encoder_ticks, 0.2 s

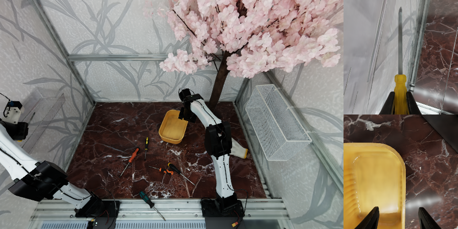R joints 19 129 119 -65 4 37, 478 -155 113, 25 3 -97, -30 -95 -10, 54. L joints 55 93 121 -88 10 45, 225 567 352, 43 31 -85, 18 -95 -25, 16. Camera -125 -60 888, 64 0 -77, 0 -100 0
2260,3514,3402,1307,2089,2464,54,2669,3101,3423,1050,2160,2559,16

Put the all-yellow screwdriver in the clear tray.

2260,3514,3402,1307,2089,2464,54,2674,3085,3399,1072,2173,2562,0
